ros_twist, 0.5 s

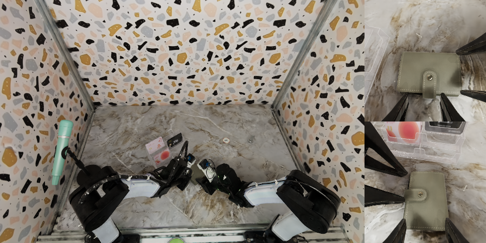R 258 -55 48, 57 57 -59, 71 -70 1, 51. L 268 18 51, 50 -46 -73, -69 -73 -1, 40. Camera -129 60 893, 65 -3 -76, -3 -100 2

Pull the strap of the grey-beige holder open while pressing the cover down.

right_twist: {linear: {x: 0.001, y: 0.001, z: 0.001}, angular: {x: 0.00, y: -0.01, z: 0.00}}
right_gripper: {position: 0.038}
left_twist: {linear: {x: 0.001, y: 0.000, z: -0.001}, angular: {x: 0.00, y: 0.00, z: 0.00}}
left_gripper: {position: 0.040}
